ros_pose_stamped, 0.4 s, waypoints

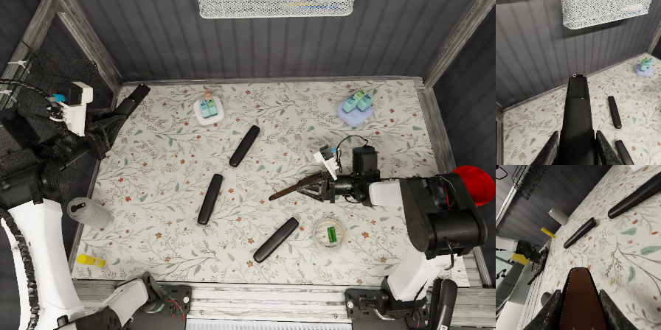R 303 -101 75, 3 99 -16, 68 -14 -72, 35. L 350 324 369, 83 -44 -34, -49 -87 -5, 32. Camera -1 -3 868, 42 7 -90, 2 -100 -6
right_pose: {position: {x: 0.3032, y: -0.1014, z: 0.0747}, orientation: {x: -0.713, y: -0.269, z: -0.247, w: 0.599}}
right_gripper: {position: 0.0353}
left_pose: {position: {x: 0.3503, y: 0.3239, z: 0.3695}, orientation: {x: 0.788, y: -0.221, z: 0.562, w: 0.124}}
left_gripper: {position: 0.0324}

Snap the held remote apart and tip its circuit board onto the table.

right_pose: {position: {x: 0.2952, y: -0.1015, z: 0.0587}, orientation: {x: -0.737, y: -0.171, z: -0.146, w: 0.638}}
right_gripper: {position: 0.0000}
left_pose: {position: {x: 0.3789, y: 0.3846, z: 0.3895}, orientation: {x: 0.825, y: -0.141, z: 0.546, w: 0.034}}
left_gripper: {position: 0.0000}
